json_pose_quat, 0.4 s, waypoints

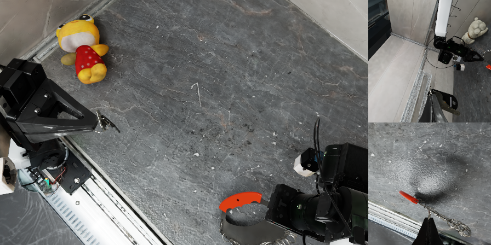R 265 -142 142, -10 15 -98, 37 -91 -18, 1. L 128 148 407, 50 -86 4, -29 -21 -93, 2. Camera 145 -2 750, 19 18 -97, 70 -71 0
{"right": {"position": [0.265, -0.142, 0.142], "rotation": [0.085, -0.977, -0.193, 0.033], "gripper": 0.001}, "left": {"position": [0.128, 0.148, 0.407], "rotation": [0.060, -0.298, 0.626, -0.718], "gripper": 0.002}}

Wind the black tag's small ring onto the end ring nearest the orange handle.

{"right": {"position": [0.290, -0.146, 0.099], "rotation": [0.064, -0.983, -0.124, 0.123], "gripper": 0.000}, "left": {"gripper": 0.000}}
